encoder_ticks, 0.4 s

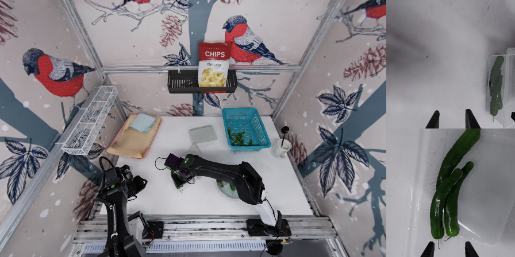R joints 63 126 105 -56 0 28, 216 124 63, 9 21 -97, 57 -81 -12, 27. L joints 29 50 31 -50 30 -6, 196 316 89, 50 -29 -82, 35 -80 49, 26. Camera -107 60 898, 64 -1 -77, -2 -100 0
2769,3485,3245,1414,2051,2369,27,2377,2615,2396,1478,2392,1982,26

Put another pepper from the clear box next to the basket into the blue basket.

2761,3502,3219,1467,2043,2359,26,2377,2615,2396,1478,2392,1982,26
